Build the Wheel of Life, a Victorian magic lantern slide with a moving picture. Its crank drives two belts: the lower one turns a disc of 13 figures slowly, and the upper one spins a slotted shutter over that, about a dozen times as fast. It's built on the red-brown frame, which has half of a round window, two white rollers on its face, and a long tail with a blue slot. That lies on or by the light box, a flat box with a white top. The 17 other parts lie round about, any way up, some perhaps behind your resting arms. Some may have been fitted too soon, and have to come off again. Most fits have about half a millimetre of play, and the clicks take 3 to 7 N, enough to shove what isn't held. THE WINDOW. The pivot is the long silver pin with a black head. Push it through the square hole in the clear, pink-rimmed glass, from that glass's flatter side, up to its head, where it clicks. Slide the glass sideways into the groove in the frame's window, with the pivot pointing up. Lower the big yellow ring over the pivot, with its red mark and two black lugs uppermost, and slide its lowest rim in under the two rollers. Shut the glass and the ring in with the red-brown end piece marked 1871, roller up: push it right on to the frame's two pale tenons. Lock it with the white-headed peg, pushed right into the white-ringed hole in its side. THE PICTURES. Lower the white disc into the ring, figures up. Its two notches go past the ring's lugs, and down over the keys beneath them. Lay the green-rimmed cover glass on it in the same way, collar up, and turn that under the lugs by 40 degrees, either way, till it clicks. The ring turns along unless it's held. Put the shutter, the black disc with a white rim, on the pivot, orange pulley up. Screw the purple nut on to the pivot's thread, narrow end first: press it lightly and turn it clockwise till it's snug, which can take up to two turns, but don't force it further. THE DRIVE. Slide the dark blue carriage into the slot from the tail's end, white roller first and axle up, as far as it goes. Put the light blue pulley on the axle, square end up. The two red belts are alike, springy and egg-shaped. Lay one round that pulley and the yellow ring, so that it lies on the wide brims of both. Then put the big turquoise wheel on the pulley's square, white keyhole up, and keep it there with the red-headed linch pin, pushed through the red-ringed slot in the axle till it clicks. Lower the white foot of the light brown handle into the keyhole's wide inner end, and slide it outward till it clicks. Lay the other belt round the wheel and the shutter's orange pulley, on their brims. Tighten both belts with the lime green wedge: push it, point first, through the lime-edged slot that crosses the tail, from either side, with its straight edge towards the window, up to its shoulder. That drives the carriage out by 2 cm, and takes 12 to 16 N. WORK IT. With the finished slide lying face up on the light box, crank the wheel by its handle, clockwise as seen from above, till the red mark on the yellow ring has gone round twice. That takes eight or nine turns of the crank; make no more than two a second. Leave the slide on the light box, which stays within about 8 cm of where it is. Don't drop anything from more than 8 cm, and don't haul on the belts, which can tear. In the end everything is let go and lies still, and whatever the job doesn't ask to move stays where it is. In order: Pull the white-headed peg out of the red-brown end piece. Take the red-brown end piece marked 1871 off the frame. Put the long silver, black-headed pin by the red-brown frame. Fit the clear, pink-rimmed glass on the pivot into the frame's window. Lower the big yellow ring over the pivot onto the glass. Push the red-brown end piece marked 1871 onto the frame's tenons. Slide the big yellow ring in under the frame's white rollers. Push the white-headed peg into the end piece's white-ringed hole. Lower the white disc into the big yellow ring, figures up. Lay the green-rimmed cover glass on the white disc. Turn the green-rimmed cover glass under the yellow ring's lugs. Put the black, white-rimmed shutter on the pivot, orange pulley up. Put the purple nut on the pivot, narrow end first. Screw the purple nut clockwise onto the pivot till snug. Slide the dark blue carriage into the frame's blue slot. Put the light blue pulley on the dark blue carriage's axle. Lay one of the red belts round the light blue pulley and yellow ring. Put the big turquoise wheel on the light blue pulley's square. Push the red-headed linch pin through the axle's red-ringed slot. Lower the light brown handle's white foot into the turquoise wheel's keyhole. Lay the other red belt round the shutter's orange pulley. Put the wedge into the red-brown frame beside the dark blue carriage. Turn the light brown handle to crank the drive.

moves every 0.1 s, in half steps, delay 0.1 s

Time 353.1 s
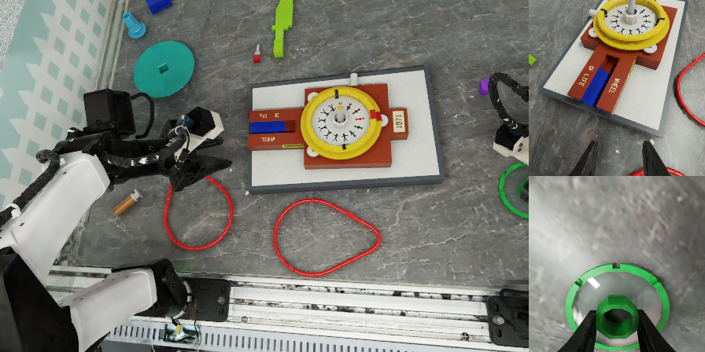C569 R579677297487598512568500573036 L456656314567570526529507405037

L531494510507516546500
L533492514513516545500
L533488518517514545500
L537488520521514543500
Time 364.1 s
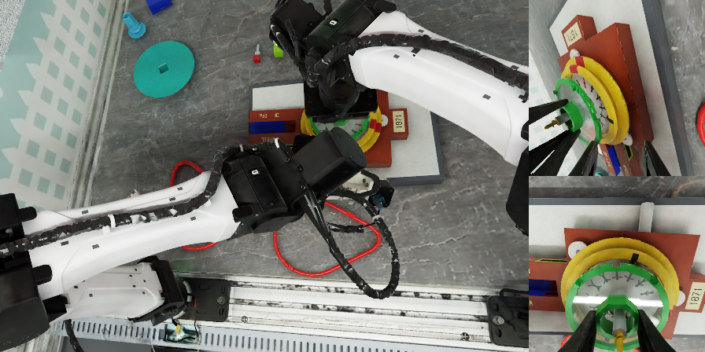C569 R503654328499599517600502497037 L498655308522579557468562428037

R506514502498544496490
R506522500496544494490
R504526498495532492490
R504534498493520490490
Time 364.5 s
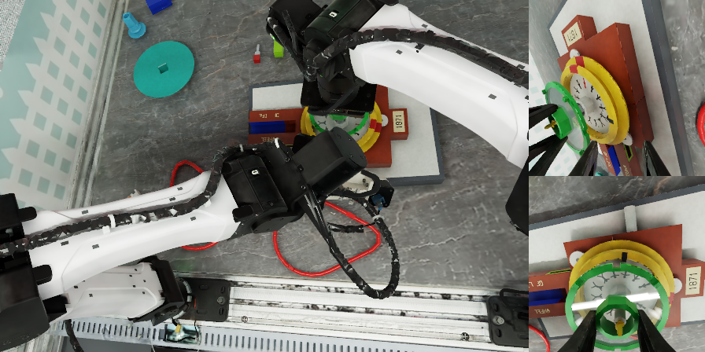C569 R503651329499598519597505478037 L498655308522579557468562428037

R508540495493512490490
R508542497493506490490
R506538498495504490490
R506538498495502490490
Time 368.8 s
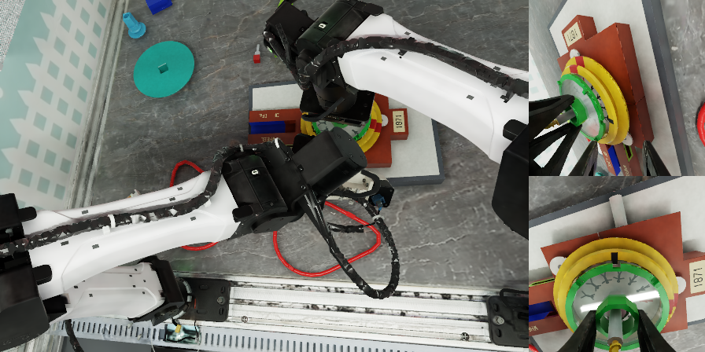C569 R504657328505599516596499473037 L498655308522579557468562428037

R498510502500500502490
R498512502
R498514500500498500490
R498516500
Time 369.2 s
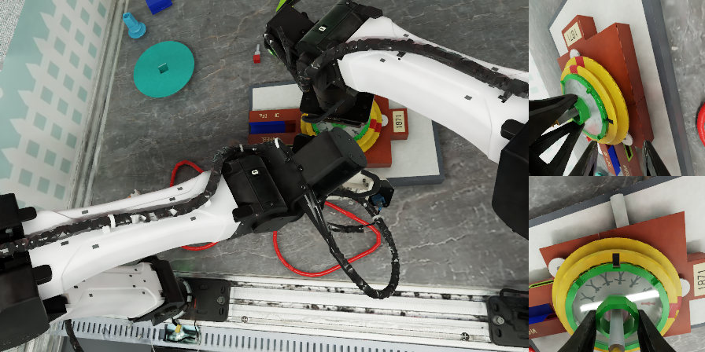C569 R504659328505599516596500473037 L498655308522579557468562428037

R498520498
R498516500500498498490
R498510502
R498506502
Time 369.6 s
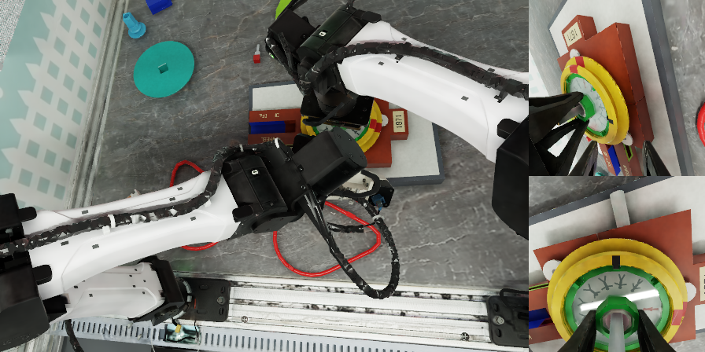C569 R504660328505599516596500473037 L498655308522579557468562428037

R498506502
R500506502
R500506502
R500506500
R500506500
R500506500
R500506500
R500506500
R500506500
R500506500
R500506500
R500506500
R500506500
R500504500
R500504500
R500504500
R500504502
hold
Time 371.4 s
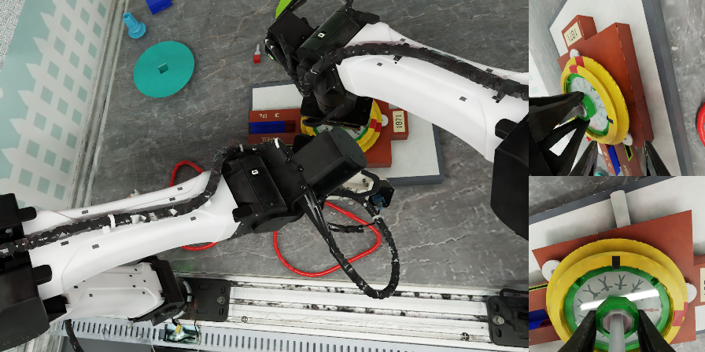C569 R504661328505598517597499474037 L498655308522579557468562428037

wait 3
L503508508
L505516516502502500500
L505520518
L509526515
L507532510
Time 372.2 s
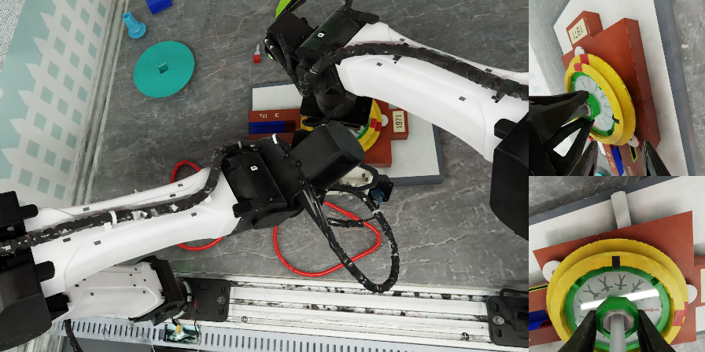C569 R504661328505598517597499474037 L498655311523577559469563429037

L505534508
L502532504
L502534504
L502536502
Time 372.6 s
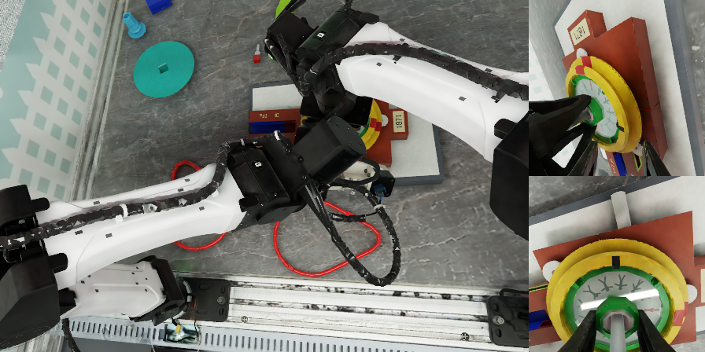C569 R504661328505598517597499474037 L499656313524577559469564430037

L500538502
L498534500
L498528496
L498524496
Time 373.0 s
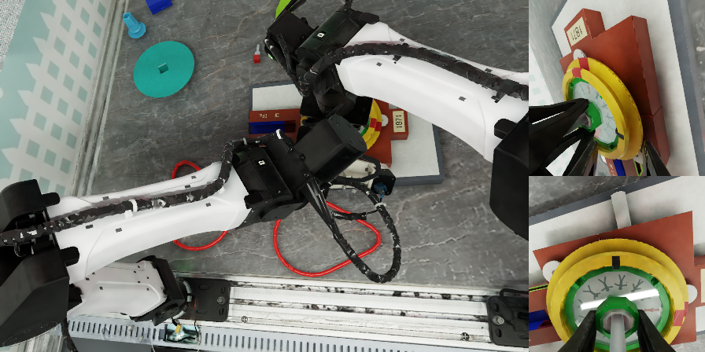C569 R504661328505598517597499474037 L499658314524577559469564430037

L498526494
L498526494496500504500
L498522494
L498514496
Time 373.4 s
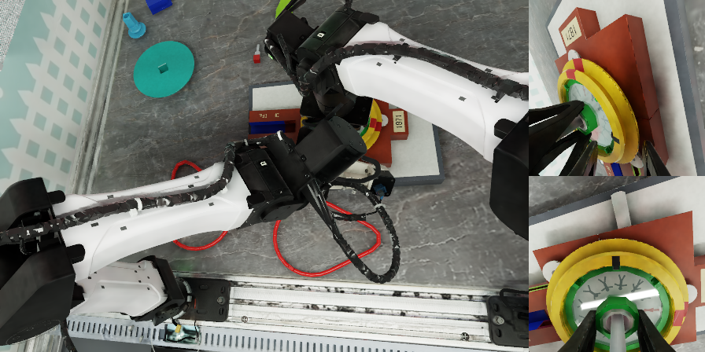C569 R504661329505598517597499474037 L499660314522578558468562429037

L500504496
hold
hold
hold
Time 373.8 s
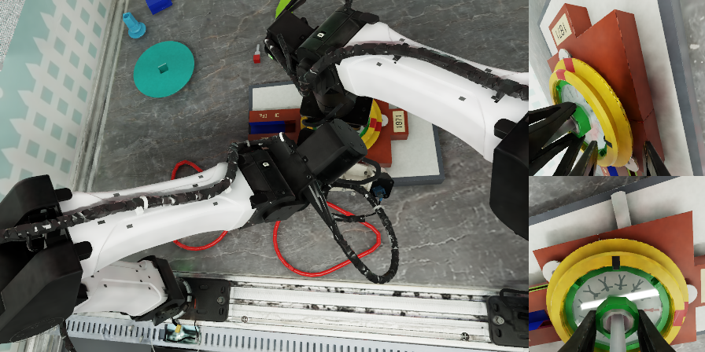C569 R504661329505598517597499474037 L499661313522578558467562429037

L500498502500500500463
L500498502500500500463
L500498502500500500478
L502498500500500500478
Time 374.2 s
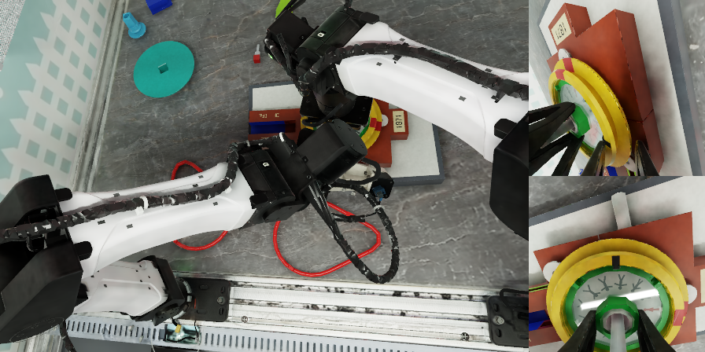C569 R504661329505598517597499474037 L499661313522579558468562428023

L502498500500500500478
hold
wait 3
R504500496500518500490
R506500494498534500490
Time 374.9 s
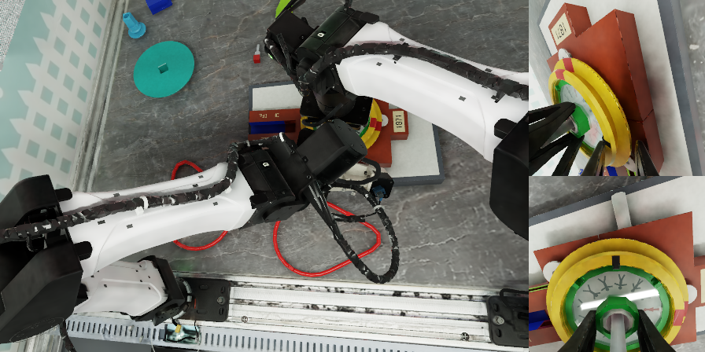C569 R504661329505598517596499473037 L499661313522579558468562428023

R506500494498544500490
R506498496498548500490
R508498493500548498490
R506498494500548498490
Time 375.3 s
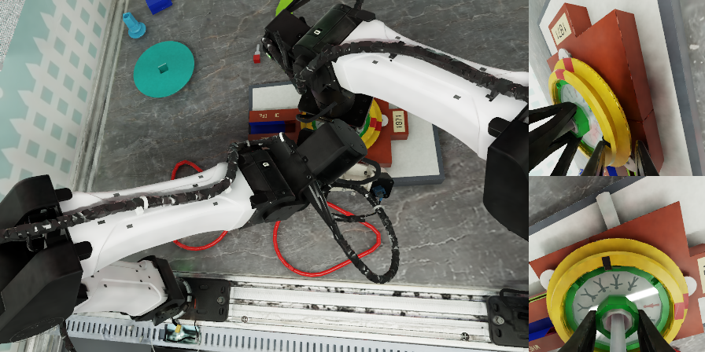C569 R504661329508599515590500457037 L499661313522579558468562428023

R506500496500546498490
R506498496500546500490
R504498496500544500490
R504498496500544500490
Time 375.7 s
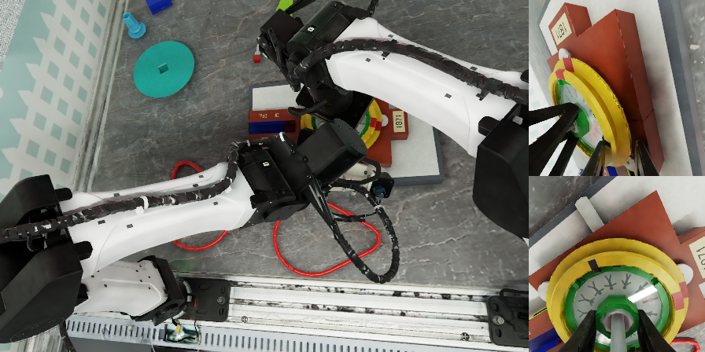C569 R504661329510599513581499441037 L499661313522579558468562428023

R504498496500542500490
R502498498500542500490
R502498498502542500490
R502498498502532500490
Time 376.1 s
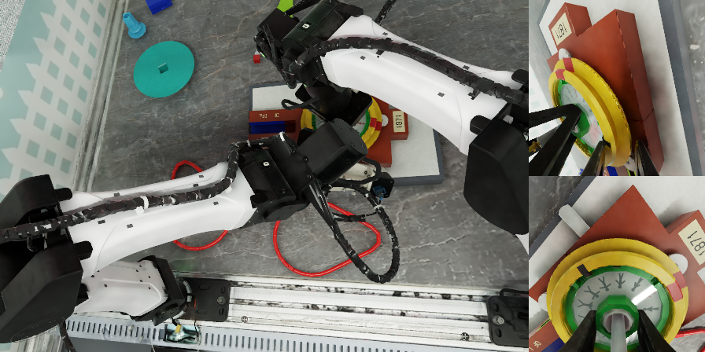C569 R504661329513599511570499428037 L499661313522579558468562428023

R502500498502524500490
R502498498502516500490
R502498498502512500490
R502498498500508500490
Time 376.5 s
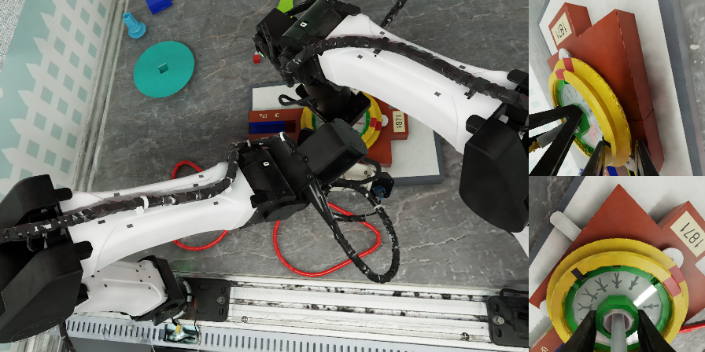C569 R504661329513599511565499424037 L499661313522579558468562428023

R502498498500508500490
R500498498500506500490
hold
hold
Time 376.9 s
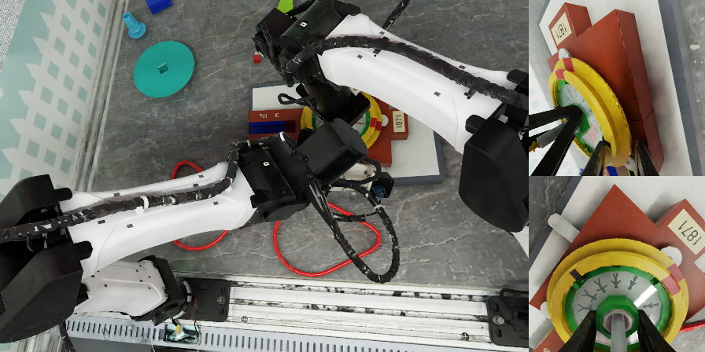C569 R504661329513599510562500422037 L499661313522579558468562428023

hold
hold
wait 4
R500500498500498498514 L500498500500500500514
R500500498500498498512 L500498500500500500512
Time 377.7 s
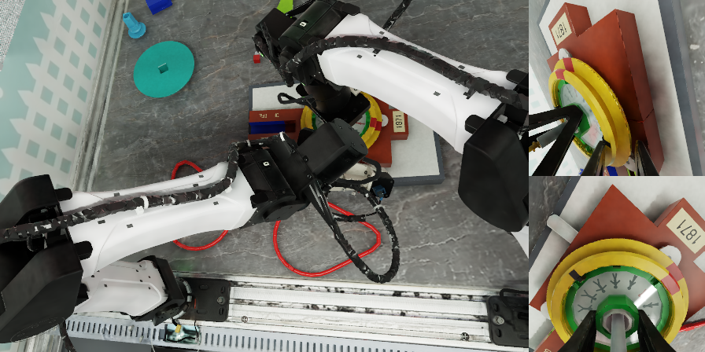C569 R504661329514599510562500421037 L499661313522579558468562428023

R500500498500498500511 L500498500500500500511
R502496502
R502494502
R502494502
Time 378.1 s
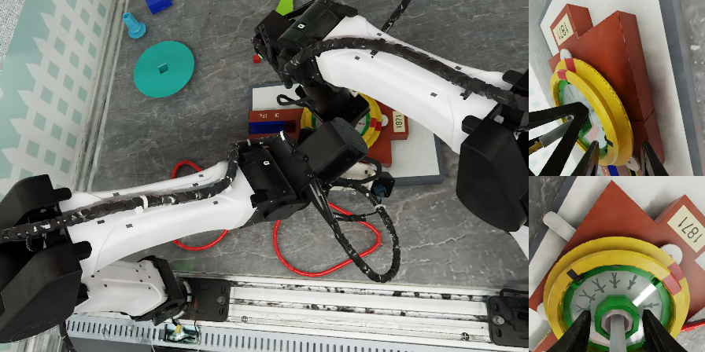C569 R504661328514599510562499421048 L499661313522579558468562428034

R502494502 L484492475492502503500
R502494502 L469482452484502505500
R502494502 L467478450484502505500
R506474498500500498500 L463474454472504496500
R510454493 L457480463461506489500
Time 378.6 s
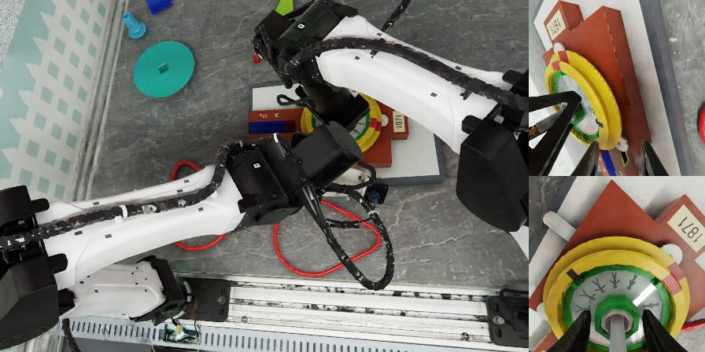C569 R504661328514599509562499421048 L495658308521582553466557425034

R508434497 L446486476453504483507
R504426500 L443488484450502479507
R504426500 L447492486452502475508
R510438495498500496500 L453494483454502471500
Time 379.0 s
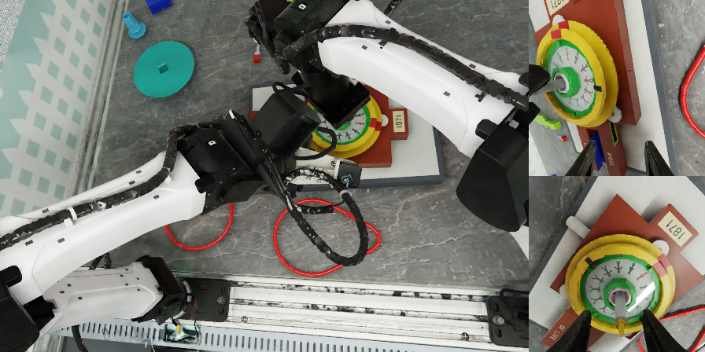C569 R502648329510599513562504421048 L485655310527589537477543412042

R515476491493500490500 L455492483460500467505
R519502489491500489500 L457490483463498464500
R521516485489500487500 L459490483467498462505
R519516489491500489500 L459496481469496462500
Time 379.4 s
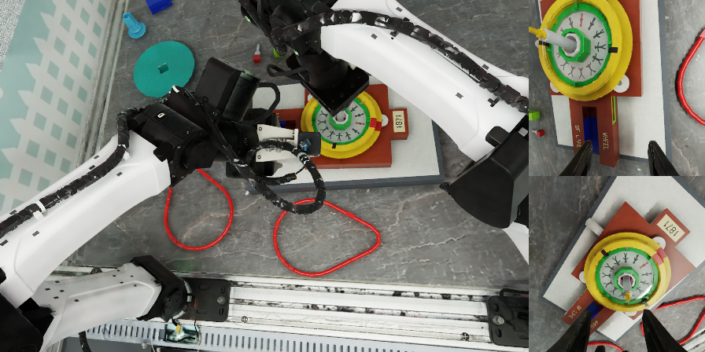C569 R502643330509599514562505421048 L476652314539588526493531405048

R515514491493500490500 L458502479471494460506
R515514491493500490500 L458506477475494458500
R513514491493500490500 L458506477479492457505
R513512491493500490500 L461502481483490457500
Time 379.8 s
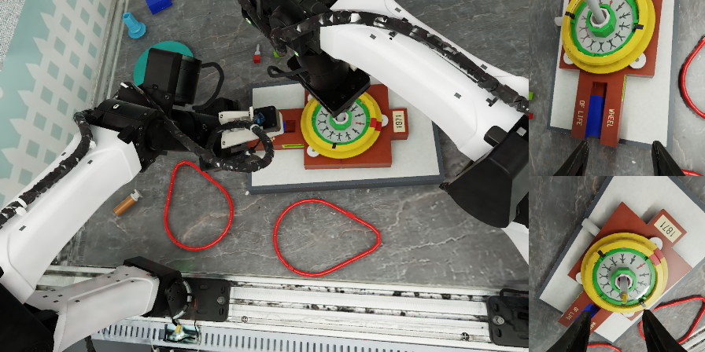C569 R502644329510599513562504421048 L465652317551583523510521403055

R513508491493500492500 L465500480489490455500
R513498491496500494500 L467500482493490454500
R513492491 L467500484497488452500
R513490489 L471496488501488454500
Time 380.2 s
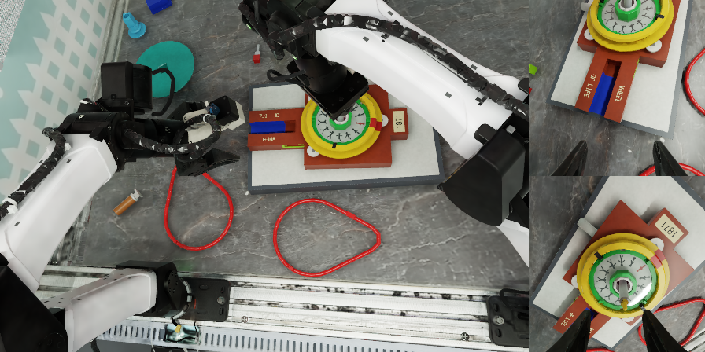C569 R502646329512599511562502421048 L455653318561574527527512405056

R511490489 L489492487504496464500
R511492489 L495492486506498466500
R513492489 L497494486506498466500
R513494489498500494500 L491500485504496466500
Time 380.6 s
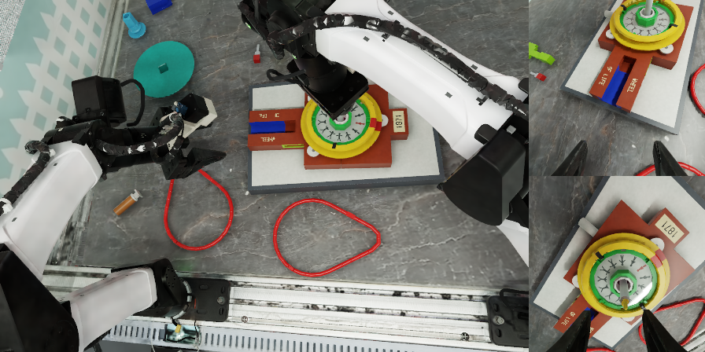C569 R502646329512599512562502422048 L450652319568565535538510408056

R513494489498500494500 L497500484502498472500
R513494489496500494500 L505500484502502474500
R513494489496500496500 L507502483502502474500
R513494487496500496500 L503504484500500474500
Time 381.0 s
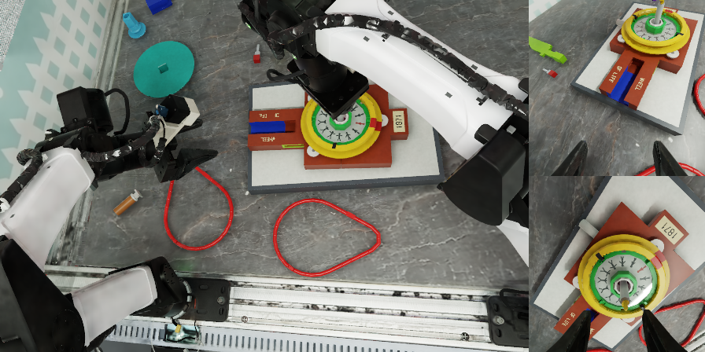C569 R502646330512599512562502422048 L446652320571559540543508410056

R511496487496500494500 L501504484500498474500
R511496487496500494500 L503502484502498474500
R513496487496500494500 L505502484502500476500
R513496487496500496500 L511502483501504480500
